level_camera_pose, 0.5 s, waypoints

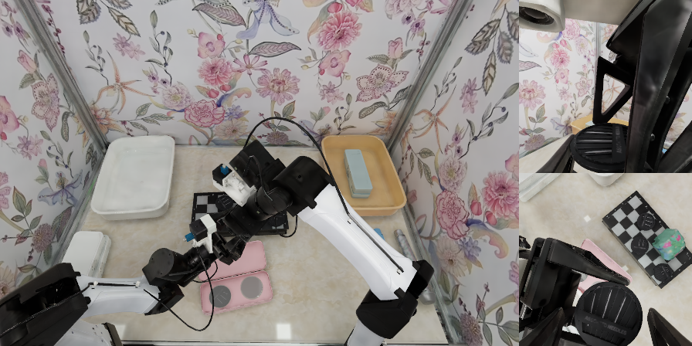R -28 587 364, -39 88 28, 60 1 80, 80. L -32 608 366, 75 -36 56, 60 0 -80, 60. Camera 898, 1 77 64, 100 -1 0
R493647341461588528560501580080 L492652342575464556560500420060

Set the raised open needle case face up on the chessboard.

R493646341461587529560500580080 L492651341575463555559500419053
